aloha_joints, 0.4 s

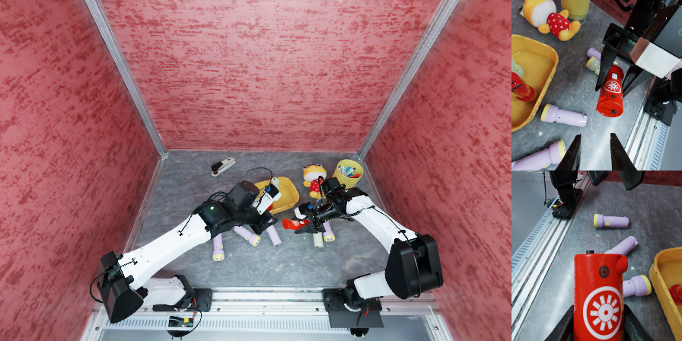R joints 14 85 60 -60 -58 -84, 213 -102 172, -16 82 -54, 98 20 1, 37. L joints -48 74 67 -36 17 -6, 207 -7 245, 24 -71 -66, -81 -52 27, 23. Camera -114 61 901, 63 -2 -78, 0 -100 2
[-0.842, 1.293, 1.173, -0.624, 0.294, -0.110, 0.26, 0.252, 1.476, 1.040, -1.040, -1.011, -1.462, 0.41]

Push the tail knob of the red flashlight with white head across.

[-0.876, 1.269, 1.103, -0.498, 0.354, -0.055, 0.26, 0.232, 1.487, 1.072, -1.109, -1.105, -1.552, 0.00]
